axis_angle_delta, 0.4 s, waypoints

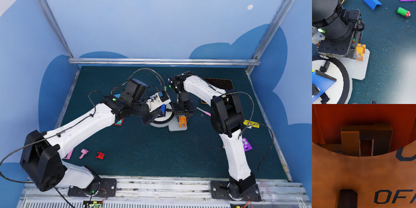R 332 -98 54, -25 -3 -97, 9 -100 1, 39. L 267 18 207, 24 -70 -67, -95 -32 0, 9. Camera -123 27 847, 57 2 -82, 2 -100 0

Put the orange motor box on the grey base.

right position: -0.1 0.0 0.0; rotation: -0.11 0.44 -0.89 0.6; gripper: 3.7
left position: 0.0 0.0 0.0; rotation: -0.86 -0.30 -0.41 0.1; gripper: 1.0
